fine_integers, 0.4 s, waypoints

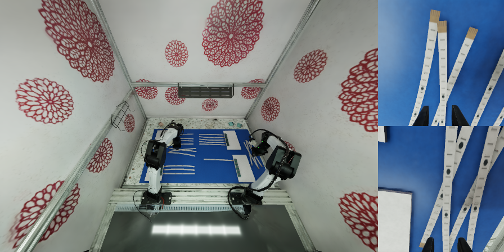R 296 -462 54, -2 1 -100, 16 -99 -1, 23. L 363 187 57, -3 1 -100, 99 14 -3, 23. Camera -94 83 881, 65 0 -76, 0 -100 0
29575,-46181,5411,-31244,-2594,248,2263,36326,18696,5719,-20428,-23457,153,2283

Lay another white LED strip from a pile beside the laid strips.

30805,-46294,2136,-31423,-2444,-274,2292,36783,20530,3204,-20431,-24034,-83,2316
